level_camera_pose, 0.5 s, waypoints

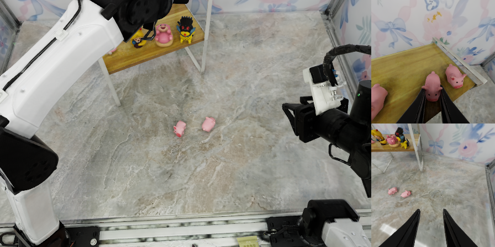R 244 510 301, -32 57 76, 92 0 38, 42. L -42 349 518, 5 39 92, 100 0 -5, 28. Camera 701, 0 89 45, 100 0 0
R561627325468557576592500538042 L490587379505539592600500495028

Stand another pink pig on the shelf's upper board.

L490587379504539592600500496045
